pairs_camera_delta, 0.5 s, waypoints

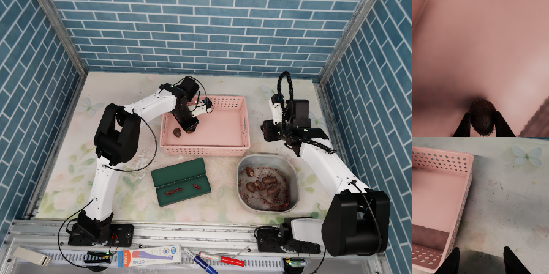R 226 -38 881, -19 -18 97, 97 -16 16, 48. L -59 -42 1014, 22 40 89, 54 71 -45, 27. Camera 877, 2 -53 -85

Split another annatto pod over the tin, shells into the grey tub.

R: position x=-113 y=+5 z=-23 rotation rx=+31.4 ry=-20.1 rz=-16.2 grip=+1 | L: position x=+5 y=-25 z=-75 rotation rx=-13.4 ry=-15.0 rz=-35.9 grip=-5
